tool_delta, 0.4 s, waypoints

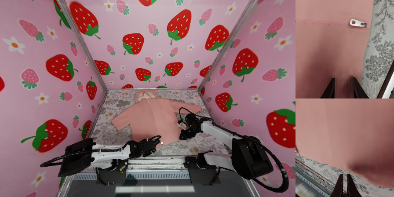R 264 755 212, -39 91 -13, 88 42 24, 9. L 9 762 161, 37 85 36, 41 19 -89, 30. Camera 799, 0 77 64, 100 0 0

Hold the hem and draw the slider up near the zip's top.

R519494500505508494498 L544495500525511457499
